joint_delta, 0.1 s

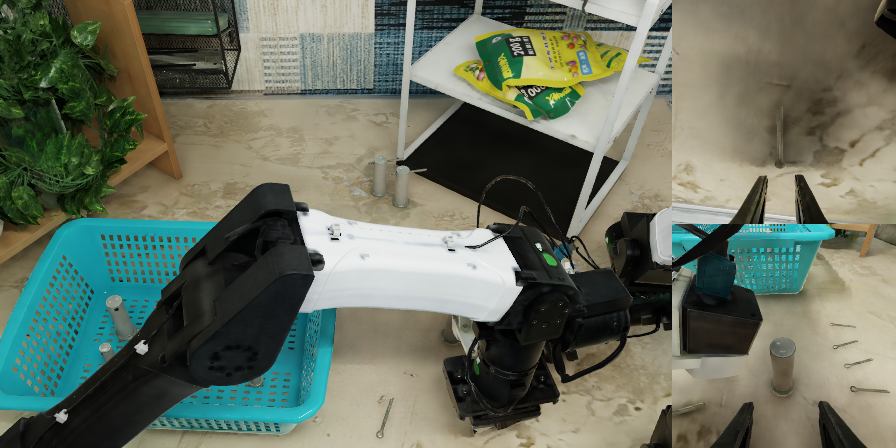R joints -6 102 34 -19 -69 -88, 243 -171 42, 10 93 -35, 99 -10 0, 50. L joints -76 138 117 -69 -1 -87, 117 -147 26, -1 1 -100, 19 -98 -1, 23. Camera -244 0 713, 69 2 -72, 2 -100 -2

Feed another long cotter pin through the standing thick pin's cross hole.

R500500500500500500501 L499501501499499500499
